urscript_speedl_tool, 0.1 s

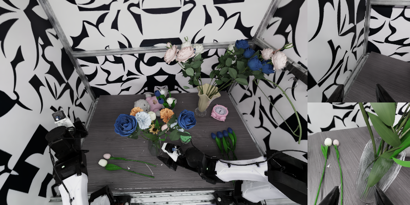R 17 675 266, -84 30 45, 44 -9 89, 46. L -381 499 340, -45 23 87, 89 0 46, 41. Camera 824, -2 74 67, 100 3 0

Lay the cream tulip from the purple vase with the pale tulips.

speedl(in_tool([-0.028, 0.118, -0.074, 0.04, 0.35, -0.02]), a=5) # right
rq_move(128) # right
speedl(in_tool([0.000, 0.000, 0.000, 0.00, 0.00, 0.00]), a=5) # left
rq_move(145) # left
